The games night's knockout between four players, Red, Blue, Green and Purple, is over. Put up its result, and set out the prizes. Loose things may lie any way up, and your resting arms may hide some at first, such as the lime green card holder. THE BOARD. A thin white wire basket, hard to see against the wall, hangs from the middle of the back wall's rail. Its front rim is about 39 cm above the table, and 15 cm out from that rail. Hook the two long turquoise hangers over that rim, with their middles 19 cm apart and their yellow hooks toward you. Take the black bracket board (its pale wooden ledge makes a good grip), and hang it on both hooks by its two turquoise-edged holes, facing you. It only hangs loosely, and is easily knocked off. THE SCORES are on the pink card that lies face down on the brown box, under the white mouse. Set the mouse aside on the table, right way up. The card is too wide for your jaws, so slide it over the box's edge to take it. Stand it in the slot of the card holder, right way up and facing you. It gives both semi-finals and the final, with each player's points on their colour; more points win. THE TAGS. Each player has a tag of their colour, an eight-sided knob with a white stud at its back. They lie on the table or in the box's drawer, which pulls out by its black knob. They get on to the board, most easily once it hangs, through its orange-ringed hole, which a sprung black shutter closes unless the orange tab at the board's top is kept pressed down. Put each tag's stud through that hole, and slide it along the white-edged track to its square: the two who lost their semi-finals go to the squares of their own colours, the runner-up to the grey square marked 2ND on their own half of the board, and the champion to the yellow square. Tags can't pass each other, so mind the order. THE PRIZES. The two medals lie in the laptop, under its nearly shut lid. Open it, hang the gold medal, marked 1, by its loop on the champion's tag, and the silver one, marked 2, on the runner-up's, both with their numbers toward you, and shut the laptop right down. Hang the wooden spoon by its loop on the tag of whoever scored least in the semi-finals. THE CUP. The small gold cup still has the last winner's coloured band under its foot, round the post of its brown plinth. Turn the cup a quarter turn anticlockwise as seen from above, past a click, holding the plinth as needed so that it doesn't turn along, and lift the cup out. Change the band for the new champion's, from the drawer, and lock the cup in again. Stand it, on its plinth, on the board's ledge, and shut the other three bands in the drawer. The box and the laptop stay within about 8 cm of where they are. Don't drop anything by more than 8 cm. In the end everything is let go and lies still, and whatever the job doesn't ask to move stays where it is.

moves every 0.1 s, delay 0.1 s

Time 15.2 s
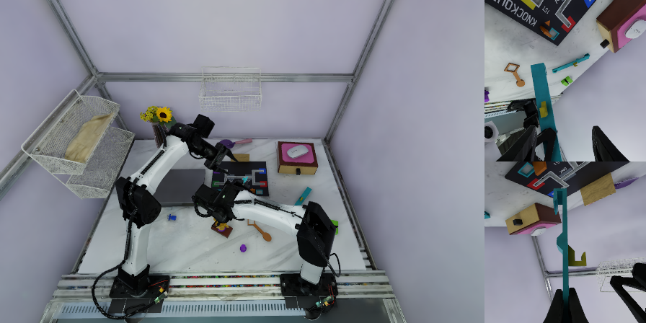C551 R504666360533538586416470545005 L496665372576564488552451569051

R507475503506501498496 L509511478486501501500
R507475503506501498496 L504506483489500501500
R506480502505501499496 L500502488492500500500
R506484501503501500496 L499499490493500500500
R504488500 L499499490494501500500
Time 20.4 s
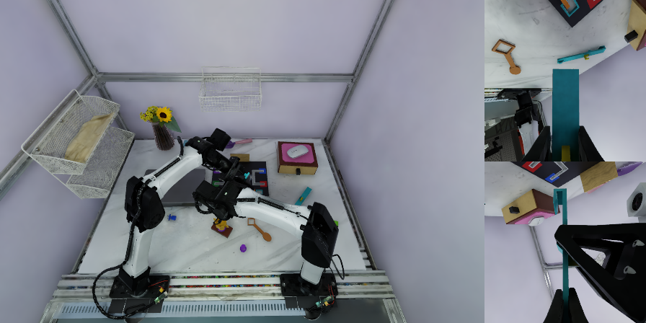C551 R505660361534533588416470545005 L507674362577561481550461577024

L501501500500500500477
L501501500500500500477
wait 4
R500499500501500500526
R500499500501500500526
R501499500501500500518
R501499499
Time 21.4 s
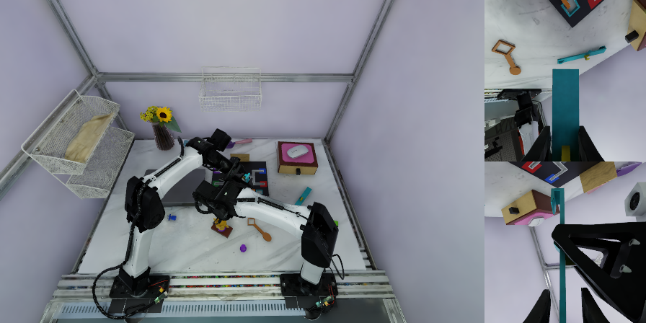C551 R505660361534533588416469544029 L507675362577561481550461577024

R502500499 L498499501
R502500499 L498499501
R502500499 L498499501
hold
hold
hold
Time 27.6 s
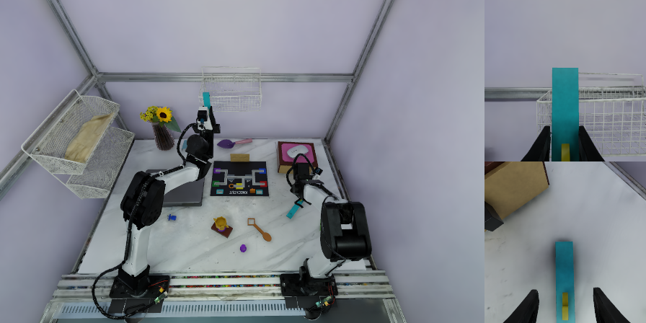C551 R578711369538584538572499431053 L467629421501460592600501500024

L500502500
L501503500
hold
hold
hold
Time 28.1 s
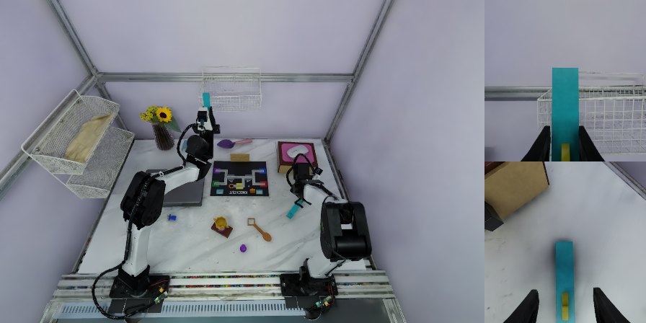C551 R578711369538584538572499431053 L467629421501461592600501500024

hold
L499500508499499500490
L498500516498499500490
L498500516
L498502519497499500490
L499502518
L501501517498500499490
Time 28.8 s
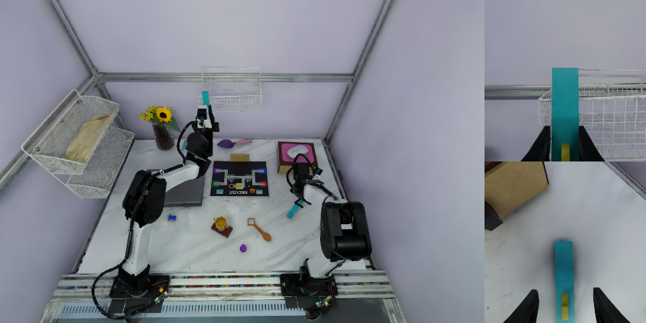C551 R578711369538584538572498431053 L465630425499462593600502502024

L501504513
L502506509
L502505506
L502504504
L502504503
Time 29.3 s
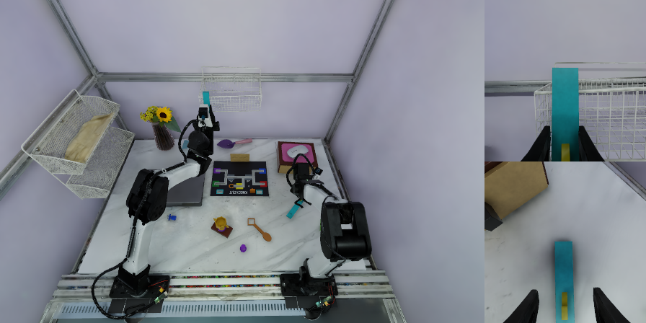C551 R578711369538584538572498431053 L465633429499465593600503503024

L502505503
L501504502
L501502502
hold
hold
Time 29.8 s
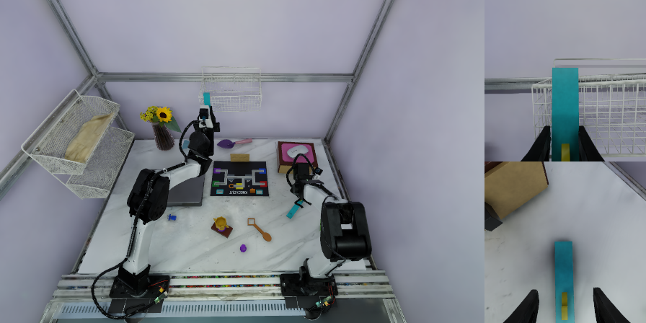C551 R578711369538584538572498431053 L465634429499465594600503503024

hold
L501503501
L501507501500501499490
L501509500
L501511500
L501512500
L501513500
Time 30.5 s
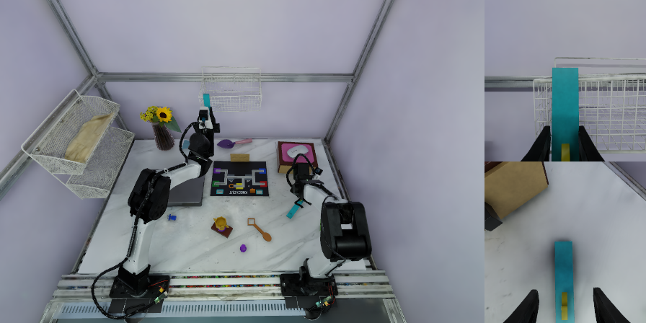C551 R578711369538584538572498431053 L465636429498464593600502502024

L501513500
L501513500
L502513500
L502513501
L502513501
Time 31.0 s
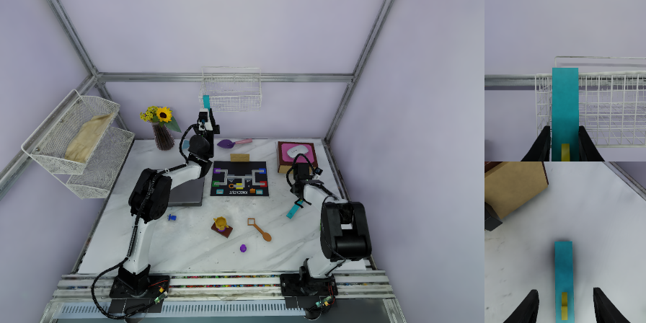C551 R578711369538584538572498431053 L465637429499463593600502502024

L502513501
L502513501
L502514501
L502513501
L502513501
L501513501
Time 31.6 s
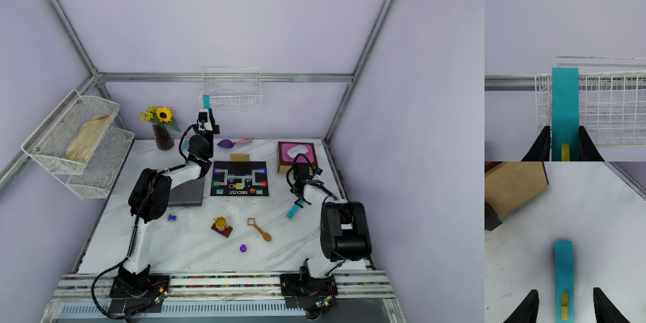C551 R578711368538584538572498431053 L465637429500462593600502501024

L501513501
L501511501
L501508501
L501506502
L500504502497499500490
L501504501497499500525
L501504501497499500525
L501504501497499500522
L501504501
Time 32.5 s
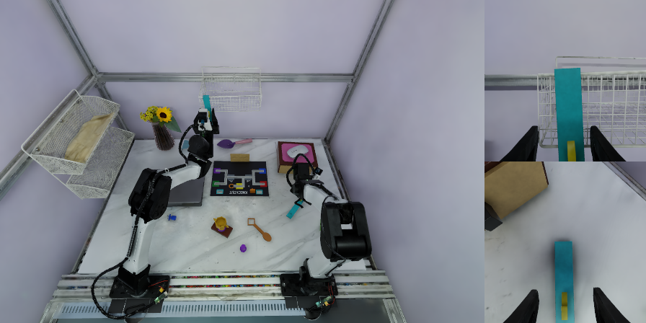C551 R578711368538584538572498431053 L464637429499463593600501502047

L501504502
L501503501
L501502501
hold
hold
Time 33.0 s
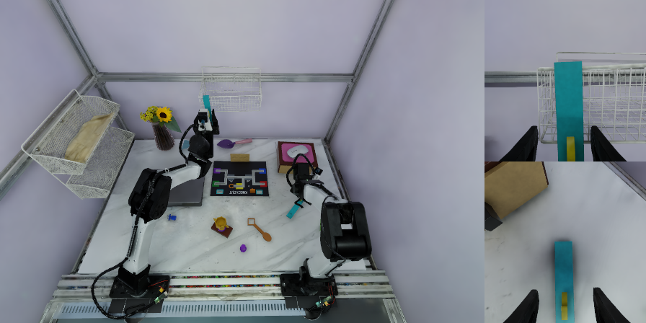C551 R578711368538584538572498431053 L464639429498465594600502503048

L501497499
L500497498
L500497498
L500497498
L500496498
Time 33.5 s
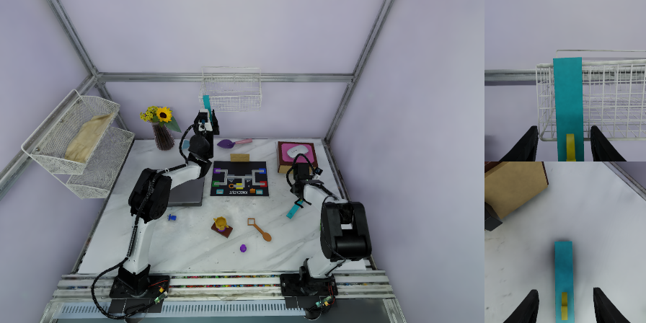C551 R578711368538584538572498431053 L464639429498466594600502503048

L500495498
L500496498
L500496499
L500496499
L500496498
L500496499
L500496499
L500496499
L500496499
L500496499
L500496499
L500496499
L500496499
L500497499
L500497499
L500497499
L500497499
L500498499
L500498499
L500498500
R499507505502500500500 L501508488497500502500
R498515510505499501500 L503517475494500505500
R498527505502499500491 L497529458484502510500
R498535499498499500491 L490534448477503514500
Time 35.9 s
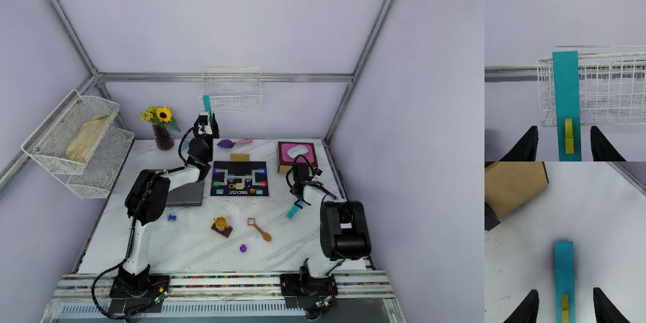C551 R578714369538584539572499431051 L465643424500470595600505501048

R498524500499499500495 L474536443471503516500
R498510504 L464538443468504516500
R498500508503499501500 L460546444464505515500
R498498507 L458556444460506514500
R498499505 L456563444457506511500
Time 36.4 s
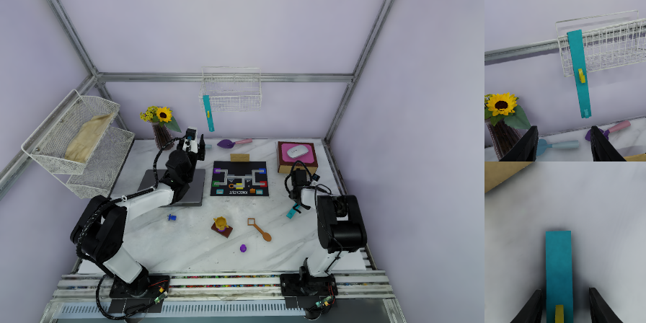C551 R578721367538585536572497431044 L454646398508500600598518492048

R498500505 L457565441456506509500
R498500505 L460564438455507506500
R498500504 L462563435454507503500
R498500503 L461558436456506500500
R498499502 L461550437459505497500
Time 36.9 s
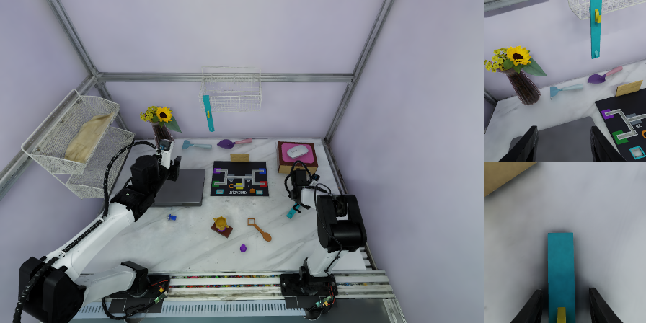C551 R578721368538585537573498431044 L433655373513542590596517479048

R499498502 L464538446465503495500
R499498502 L469526454471502493500
R499498502 L476519467478500494500
R500498502 L479514476483499495500
L489512485488501497500
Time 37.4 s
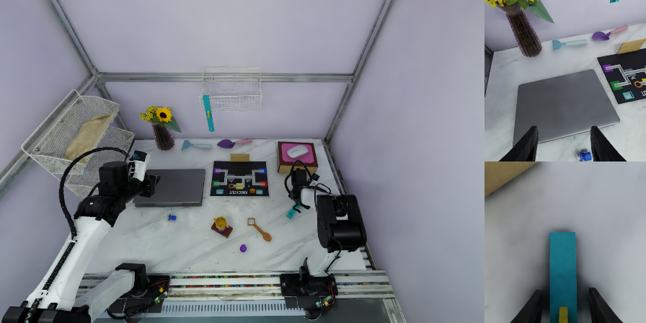C551 R577721368537585538573498432044 L417661357513565575598503480048

L496509492492502499500
L501507496495503500500
L501505498496502500500
L500503500497502500500
L500503500497501500500
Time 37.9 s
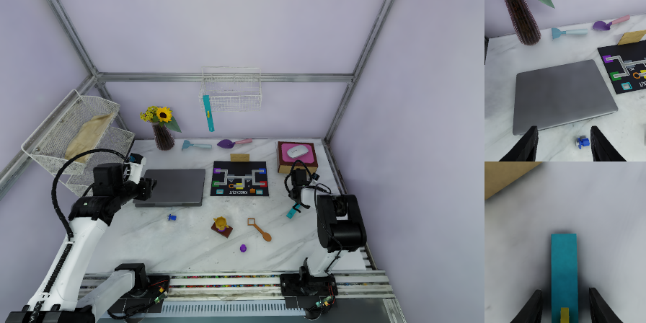C551 R577721368537585538573498432044 L416663355515568572598500479048

L499503501
L499503501
L499503501
hold
hold
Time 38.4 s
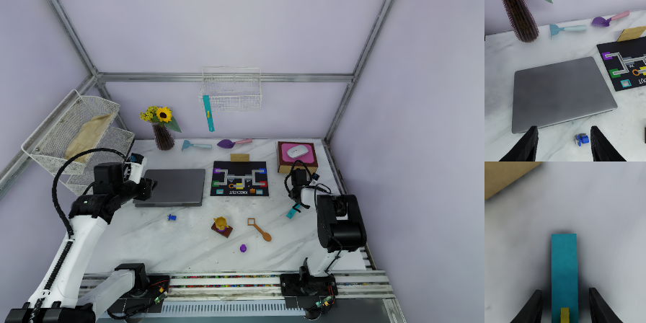C551 R577721368537585538573498432044 L416664355515570570598500479048

R500500500500500500460
R500500500500500500460
R500500500500500499477
R500500500500500500477
R500500500500500500477
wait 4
R501488494497501499490
R501476488494501498490
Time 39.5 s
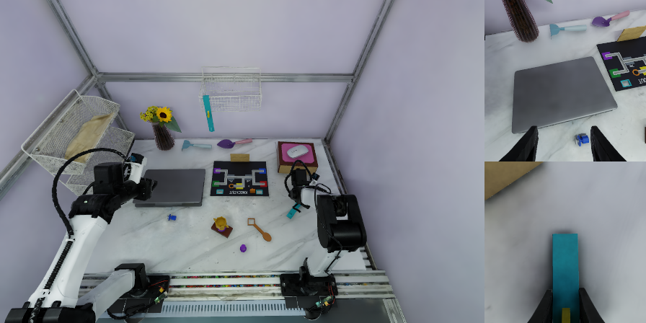C551 R577721368537585537573498432024 L416664355515570570598500479048

R492451507503498497490
R484430526514494496490
R473423534523488494490
R468426532527484492490
R464432527528483491490
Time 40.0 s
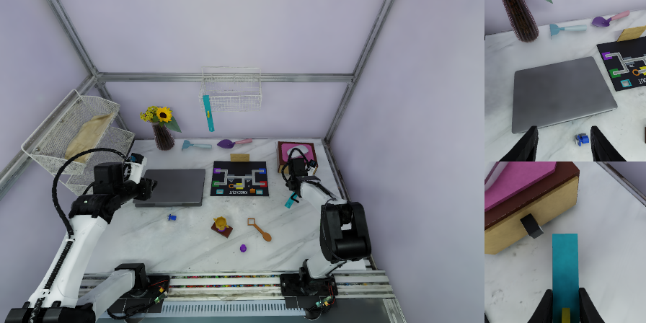C551 R569699377535577554581505441024 L416664355515570570598500479048

R463432529531482490490
R462432529533483490490
R462431528535484490490
R462429527536486490490
R462425526538487491490
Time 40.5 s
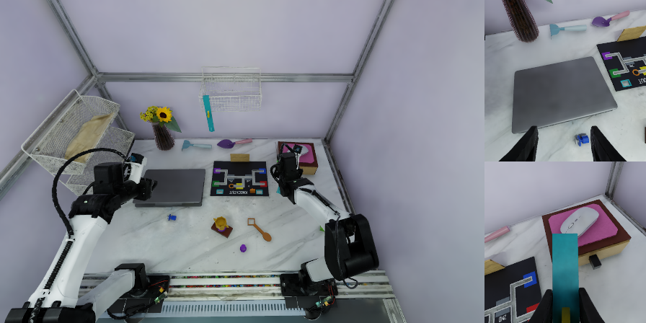C551 R552678390523549584594512467024 L416664355515570570598500479048

R463423524539489491490
R463425523538490492490
R462432522537492492490
R462433521536493492490
R462427521538494494490
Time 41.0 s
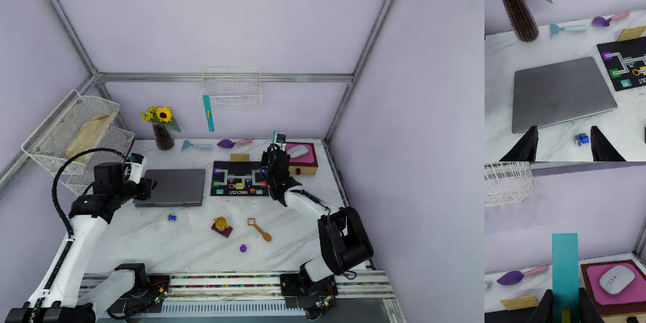C551 R535658401511511599599508488024 L416664355515570570598500479048

R462420520539494496490
R462423521538495497490
R462430522536495498490
R468446526529496498490
R475461529523496499490
